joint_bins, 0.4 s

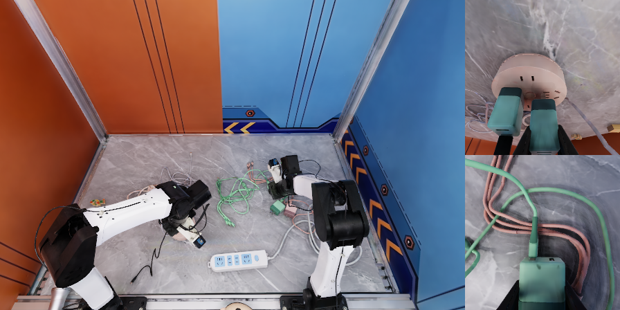R joints 6 109 60 -14 -8 -13, 419 -236 20, 45 19 -87, 36 -93 -2, 40. L joints -45 97 69 -62 -19 86, 246 132 87, 23 24 -94, -74 67 -1, 25. Camera -124 -61 875, 65 0 -76, 0 -100 0

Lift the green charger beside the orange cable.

129 128 129 128 127 128 75 128 132 120 140 128 128 38
